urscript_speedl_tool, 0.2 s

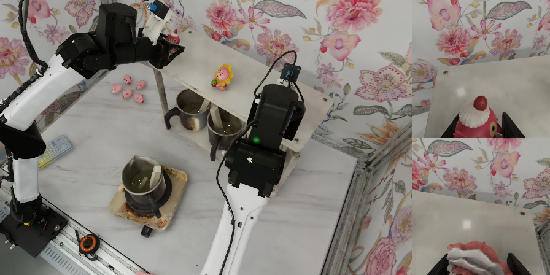R 172 466 399, 40 36 84, 91 0 -43, 57. L -85 472 606, 69 38 62, 67 0 -75, 41. Camera 880, 0 84 55, 100 0 0

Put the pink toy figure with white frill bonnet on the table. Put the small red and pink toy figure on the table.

speedl(in_tool([0.000, 0.003, 0.001, 0.00, 0.00, 0.00]), a=5) # right
rq_move(210) # right
speedl(in_tool([0.000, 0.000, 0.000, 0.00, 0.00, 0.00]), a=5) # left
rq_move(255) # left
